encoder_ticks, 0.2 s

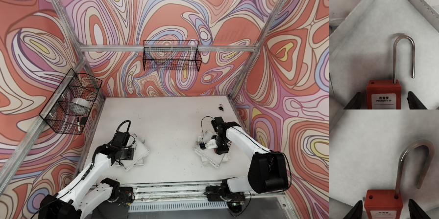R joints 8 82 55 -63 10 -87, 228 -303 80, 0 -16 -99, 100 7 -1, 60. L joints -19 54 35 -49 -5 -13, 200 251 81, 36 -3 -93, -7 -100 0, 60. Camera -118 37 871, 64 -1 -77, -1 -100 1
2134,2980,2671,1327,2158,1061,60,1835,2662,2447,1490,1988,1896,60

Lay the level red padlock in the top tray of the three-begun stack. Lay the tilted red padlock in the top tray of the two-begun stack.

2128,2972,2703,1285,2154,1061,60,1837,2661,2485,1446,1989,1898,60
